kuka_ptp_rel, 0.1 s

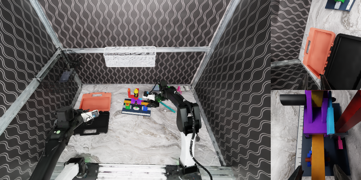R joints 11 123 99 -49 -39 -68, 445 -113 106, 10 67 -74, 99 -12 3, 50. L joints 3 48 42 -27 12 74, 294 286 221, 81 -16 -56, -58 -29 -76, 22. Camera -82 -44 870, 66 4 -75, 3 -100 -3

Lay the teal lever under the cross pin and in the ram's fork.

R: PTP_REL {A1 -0.20, A2 0.05, A3 0.02, A4 -0.40, A5 -0.54, A6 -0.04}
R: GRIP(50.4)
L: GRIP(21.5)
